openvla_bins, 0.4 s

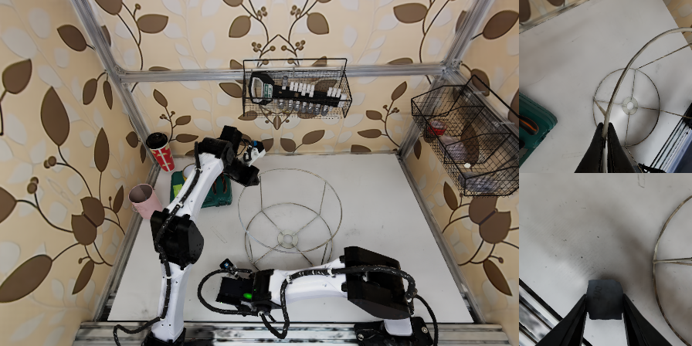R -45 363 801, -23 32 92, 72 -58 38, 43. L -15 30 883, 53 39 75, 70 29 -65, 4. Camera 879, -4 -66 -75

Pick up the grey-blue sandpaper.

166 99 73 132 90 80 0 128 128 128 128 128 128 0
